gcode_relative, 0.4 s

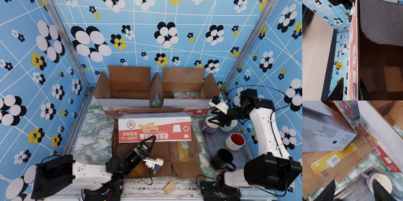R 295 -260 264, 33 58 -74, 86 -51 -1, 58. L 156 52 286, 64 -67 38, 46 -5 -88, 23. Camera -124 62 886, 64 1 -76, 2 -100 1

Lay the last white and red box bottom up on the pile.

T1 G91 G1 X0.0 Y0.0 Z0.0 A0.0 B0.0 C0.0 S58.9
T2 G91 G1 X-26.9 Y2.6 Z-30.5 A-0.9 B11.1 C3.3 S55.3
